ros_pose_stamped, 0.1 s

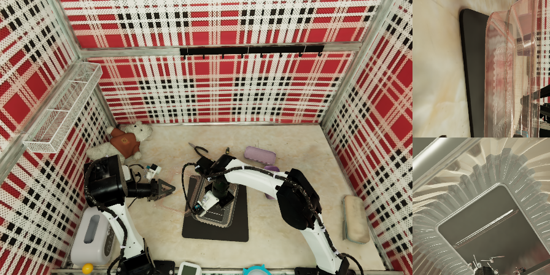R 235 60 58, -10 6 -99, 75 66 -4, 0. L 295 261 49, 21 -90 -39, -9 -41 91, 48. Camera -148 64 899, 66 5 -75, 5 -100 -3
right_pose: {position: {x: 0.2346, y: 0.0599, z: 0.0584}, orientation: {x: -0.410, y: -0.910, z: -0.007, w: 0.060}}
right_gripper: {position: 0.0003}
left_pose: {position: {x: 0.2952, y: 0.2613, z: 0.0489}, orientation: {x: 0.833, y: 0.023, z: 0.114, w: 0.541}}
left_gripper: {position: 0.0475}

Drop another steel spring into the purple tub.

right_pose: {position: {x: 0.2377, y: 0.0597, z: 0.0718}, orientation: {x: -0.414, y: -0.908, z: -0.015, w: 0.057}}
right_gripper: {position: 0.0000}
left_pose: {position: {x: 0.2950, y: 0.2611, z: 0.0490}, orientation: {x: 0.833, y: 0.024, z: 0.113, w: 0.542}}
left_gripper: {position: 0.0479}
